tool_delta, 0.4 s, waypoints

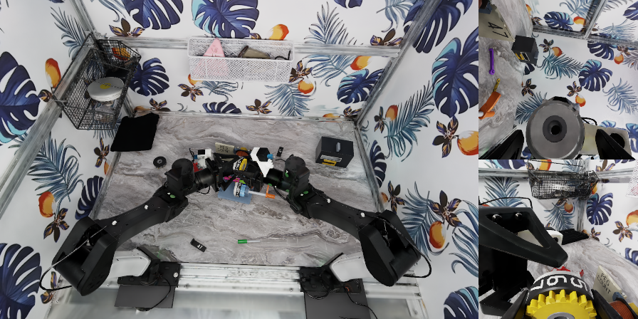R 22 685 443, -89 8 44, 44 1 90, 57. L 0 681 437, 87 8 48, -1 -98 18, 70. Camera 936, 2 83 56, 100 -2 0

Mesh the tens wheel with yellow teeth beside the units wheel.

R500500500499501499486 L499496514501500498501
